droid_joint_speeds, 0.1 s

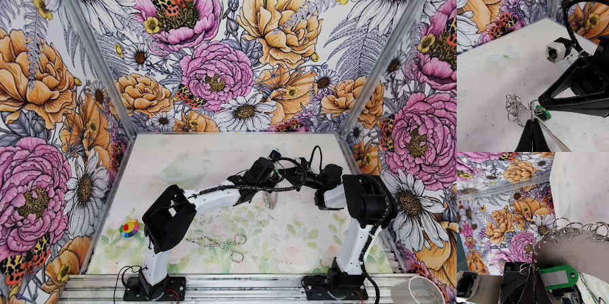R joints -2 114 40 77 -71 105, 382 -157 150, 34 94 0, -19 7 -98, 1. L joints -51 112 79 1 -9 -6, 369 -116 157, 65 -55 -53, -64 -77 0, 2. Camera -138 58 886, 65 0 -76, 0 -100 0

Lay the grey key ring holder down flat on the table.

[0.00, 0.00, 0.00, 0.00, 0.00, 0.00, 1.00, 0.00, 0.00, 0.00, 0.00, 0.00, 0.00, 1.00]
